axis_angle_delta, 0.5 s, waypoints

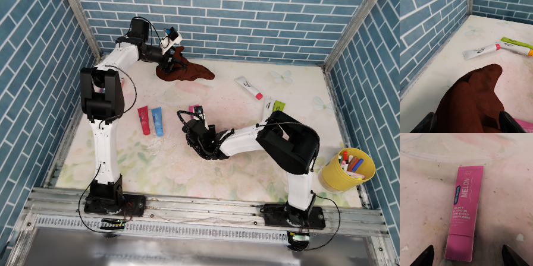R 310 37 31, 75 20 -63, 26 -96 2, 69. L 534 122 185, 29 -85 -44, -94 -33 3, 63. Camera -180 18 830, 51 2 -86, 6 -100 2

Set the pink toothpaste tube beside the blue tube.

right position: 2.1 1.3 -2.2; rotation: -0.04 0.04 -1.00 6.7; gripper: 7.0
left gripper: 3.2
